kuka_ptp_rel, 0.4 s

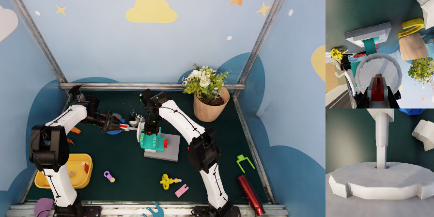R joints 38 123 122 -77 -11 -42, 346 -1 156, 3 25 -97, 99 -15 0, 35. L joints -3 113 86 -60 62 -77, 369 140 152, -3 -88 -48, 96 -16 24, 22. Camera -117 -63 898, 63 0 -77, 0 -100 0

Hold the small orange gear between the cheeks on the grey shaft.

R: GRIP(0.0)
L: PTP_REL {A1 -1.61, A2 -1.01, A3 -1.63, A4 3.56, A5 -0.15, A6 -3.32}
L: GRIP(0.0)
